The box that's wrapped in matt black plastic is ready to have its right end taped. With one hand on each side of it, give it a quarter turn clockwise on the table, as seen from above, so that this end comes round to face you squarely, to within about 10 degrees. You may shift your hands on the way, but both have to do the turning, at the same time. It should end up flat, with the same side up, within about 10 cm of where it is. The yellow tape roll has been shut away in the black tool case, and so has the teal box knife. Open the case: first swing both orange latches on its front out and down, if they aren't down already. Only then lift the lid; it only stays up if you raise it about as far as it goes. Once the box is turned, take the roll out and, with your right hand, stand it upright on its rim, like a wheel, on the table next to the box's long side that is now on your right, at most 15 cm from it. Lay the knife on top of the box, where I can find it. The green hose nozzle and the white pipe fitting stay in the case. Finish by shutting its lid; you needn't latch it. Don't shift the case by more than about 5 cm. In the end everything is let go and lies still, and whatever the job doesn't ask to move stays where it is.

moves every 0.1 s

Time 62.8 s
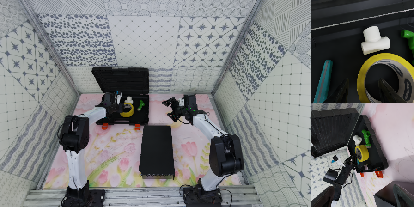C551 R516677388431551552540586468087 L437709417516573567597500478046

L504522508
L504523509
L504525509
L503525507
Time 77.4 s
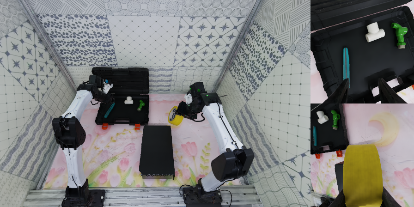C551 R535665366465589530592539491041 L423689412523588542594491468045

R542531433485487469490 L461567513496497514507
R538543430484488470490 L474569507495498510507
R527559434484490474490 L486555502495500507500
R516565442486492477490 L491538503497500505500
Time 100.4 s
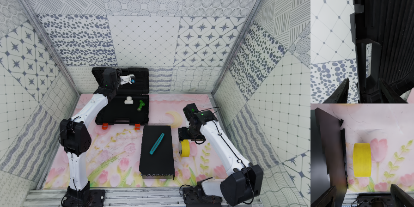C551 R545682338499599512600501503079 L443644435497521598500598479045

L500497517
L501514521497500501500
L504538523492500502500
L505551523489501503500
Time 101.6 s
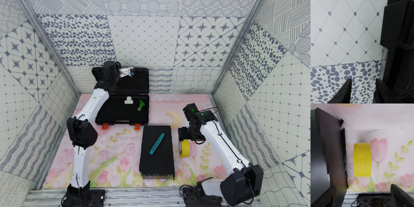C551 R545682338499599512600501503079 L442638444497516599502599484037

L503537507493500502477
L503537507493500502488
L503533507494500502500
L503533507494500502500
L503533507494500502500
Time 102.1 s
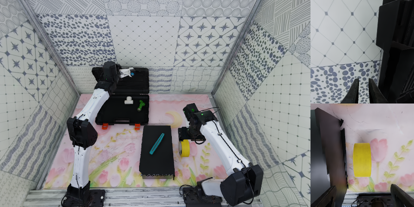C551 R545682338499599512600501503079 L442640444497518598501598482015

L503532507494500502500
L503527506495500501500
L502521503495500501500
L501521502495500501500
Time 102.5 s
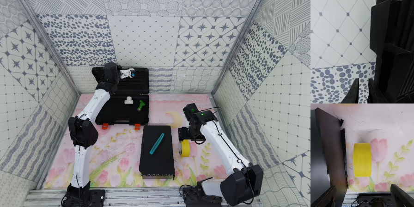C551 R545682338499599512600501503079 L442642445497517598501599483014

L501521502494500501500
L501520501494500501500
L501520501494500502500
L501520501494500502500
L501502503502501501500
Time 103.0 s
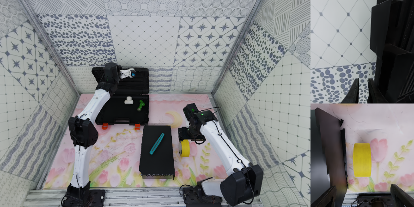C551 R545682338499599512600501503079 L442642445497517599501599483014

L501485506510501501500
L501472505515499501500
L501459502519497501500
L499458495518490501500
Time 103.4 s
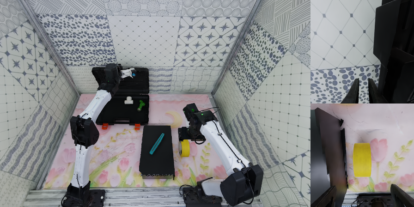C551 R545682338499599512600501503079 L442641448496510599500600490014

L498458488516483500500
L497463481512478500506
L498468477509475499506
L496478476504477499518
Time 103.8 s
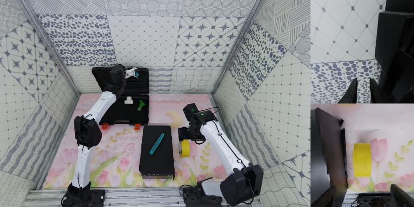C551 R545682338499599512600501503079 L444640445477506597498600494022

L492485478501480499515
L490492481498484499509
L491500485495489500513
L493503487493493500513
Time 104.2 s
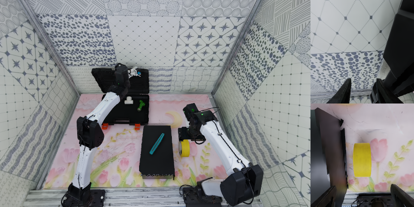C551 R545682338499599512600501503079 L444639441465505594500600495039

L493507490492496501507
L494513491490497502500
L495515492489498503500
L497518492488498503500
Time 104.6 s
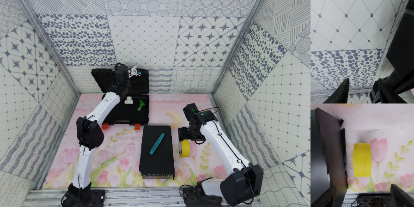C551 R545682338499599512600501503079 L443638440463506593503600494045

L497521492487499503500
L497521493488499504500
L497520493488499504500
L498520494489499504500
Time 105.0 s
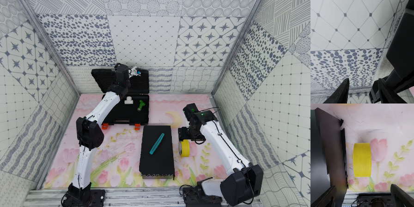C551 R545682338499599512600501503079 L443638440463508593503600493045

L498520494489499504500
L498520494489499505500
L498520494489499505500
L498520494489499505500
L498520495489499505500
L498520495489500505500
L498520498489502504500
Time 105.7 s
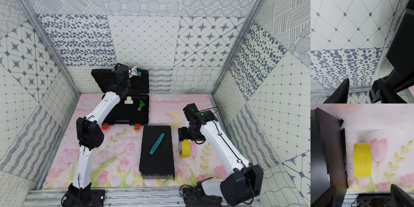C551 R545682338499599512600501503079 L443638439463508592503600493045

L498520500489505504500
L498519503490507504500
L498518506491510503500
L498515507492510503500
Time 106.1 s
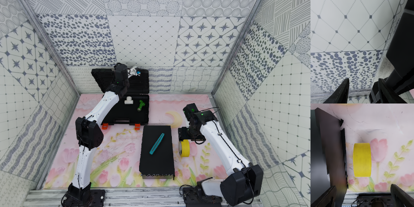C551 R545682338499599512600501503079 L443638441467508594504600493045

L499512507494510504500
L498502506498509504500
L498493506502507504500
L498480504507505504500
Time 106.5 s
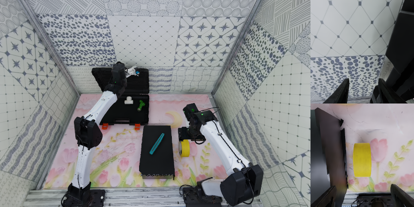C551 R545682338499599512600501503079 L444638443475507597503600494045

L498468502513504504500
L497457500517502502500
L496447497521502501500
L496449495519501499500
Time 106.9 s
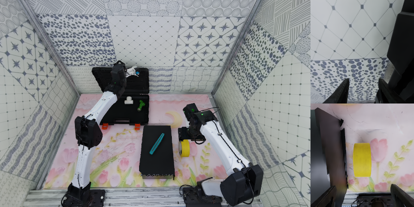C551 R545682338499599512600501503079 L444637445477501597498600499045

L495451493517501498500
L495452492515500498500
L495453491514500497500
L496454491514500497500
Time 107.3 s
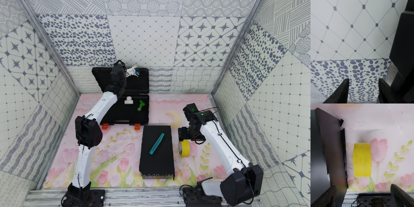C551 R545682338499599512600501503079 L444636445478499597497600501045

L495453490514500497500
L496455491513500497500
L496460491511500497500
L496465491509500497500
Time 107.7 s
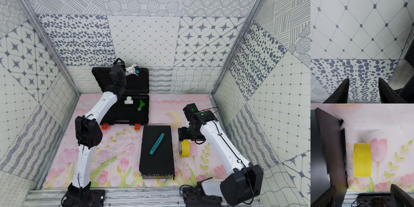C551 R545682338499599512600501503079 L444632445478493597498600507045

L496470492507500497500
L496475493505500498500
L496480493504500499500
L497485494
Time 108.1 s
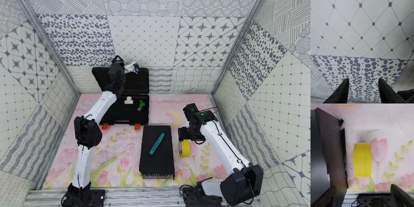C551 R545682338499599512600501503079 L443626444478488597499599512045

L498492496
L501503500
L502512503497500501500
L503515505496500501500
